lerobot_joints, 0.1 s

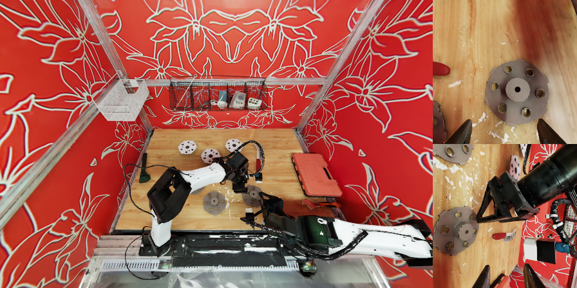R joints 82 46 33 -40 51 -41, 154 -126 180, 82 28 -50, 49 10 86, 35. L joints -50 111 77 -27 23 43, 251 -89 88, -1 -60 -80, -99 11 -7, 66. Camera -60 64 791, 64 1 -76, 0 -100 -1
{"right_j1.pos": 82.4, "right_j2.pos": 45.6, "right_j3.pos": 32.7, "right_j4.pos": -40.4, "right_j5.pos": 50.9, "right_j6.pos": -41.0, "right_grip.pos": 38, "left_j1.pos": -49.6, "left_j2.pos": 111.4, "left_j3.pos": 77.2, "left_j4.pos": -26.7, "left_j5.pos": 23.3, "left_j6.pos": 42.5, "left_grip.pos": 71}

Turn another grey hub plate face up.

{"right_j1.pos": 83.7, "right_j2.pos": 45.9, "right_j3.pos": 35.1, "right_j4.pos": -43.7, "right_j5.pos": 51.7, "right_j6.pos": -41.2, "right_grip.pos": 37, "left_j1.pos": -50.9, "left_j2.pos": 113.4, "left_j3.pos": 78.1, "left_j4.pos": -29.7, "left_j5.pos": 23.8, "left_j6.pos": 40.7, "left_grip.pos": 71}
